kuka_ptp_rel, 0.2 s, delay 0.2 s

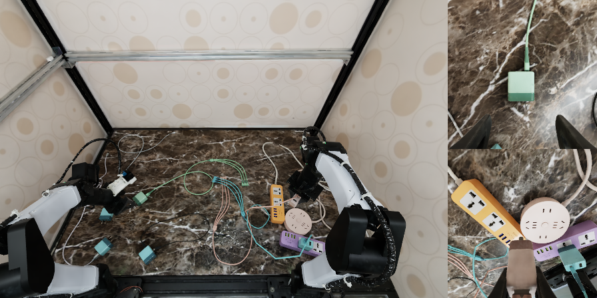R joints -5 91 76 -79 -2 39, 259 -323 143, -7 5 -100, -70 -71 1, 26. L joints 16 83 46 -37 25 55, 293 314 75, 36 -33 -87, -68 -73 0, 68. Camera -60 -58 798, 64 -1 -77, -1 -100 0

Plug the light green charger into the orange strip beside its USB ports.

R: PTP_REL {A1 -1.13, A2 0.37, A3 -2.67, A4 2.89, A5 0.26, A6 -1.09}
R: GRIP(0.0)
L: PTP_REL {A1 -0.13, A2 0.12, A3 0.18, A4 -0.03, A5 -0.03, A6 -0.13}
L: GRIP(69.8)
